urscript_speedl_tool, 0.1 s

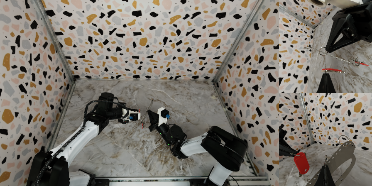R 72 684 436, -58 -13 81, 79 17 59, 2. L -2 656 426, 84 39 38, -1 70 -71, 2. Camera 875, 2 77 64, 100 -2 0

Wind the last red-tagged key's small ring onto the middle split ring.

speedl(in_tool([0.037, -0.007, 0.015, 0.02, 0.12, 0.02]), a=5) # right
rq_move(255) # right
speedl(in_tool([0.035, -0.050, -0.006, 0.03, 0.02, 0.04]), a=5) # left
rq_move(255) # left
